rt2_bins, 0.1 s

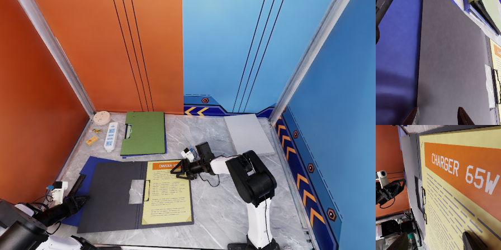R 320 0 38, -8 90 -43, 4 -42 -90, 55. L 206 395 42, 66 -47 -58, 4 -75 66, 39. Camera -56 -40 835, 65 -2 -76, -2 -100 1

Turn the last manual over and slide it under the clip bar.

0 128 128 128 128 128 128 104 128 128 127 127 128 129 147
